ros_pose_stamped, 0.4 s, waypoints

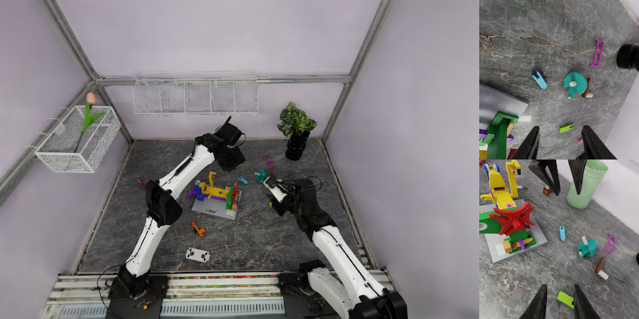R 285 -186 175, 69 50 -52, 68 -70 23, 29. L 435 -61 167, 30 -36 -88, 35 -82 46, 41. Camera -117 -55 878, 63 -1 -77, -2 -100 0
right_pose: {position: {x: 0.2852, y: -0.1857, z: 0.1752}, orientation: {x: -0.786, y: -0.379, z: -0.481, w: 0.087}}
right_gripper: {position: 0.0288}
left_pose: {position: {x: 0.4355, y: -0.0610, z: 0.1674}, orientation: {x: 0.946, y: 0.212, z: 0.112, w: 0.217}}
left_gripper: {position: 0.0406}

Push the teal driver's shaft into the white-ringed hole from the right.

right_pose: {position: {x: 0.2829, y: -0.2033, z: 0.1843}, orientation: {x: -0.862, y: -0.252, z: -0.423, w: 0.124}}
right_gripper: {position: 0.0290}
left_pose: {position: {x: 0.4528, y: -0.1129, z: 0.1259}, orientation: {x: 0.875, y: 0.362, z: 0.040, w: 0.319}}
left_gripper: {position: 0.0412}
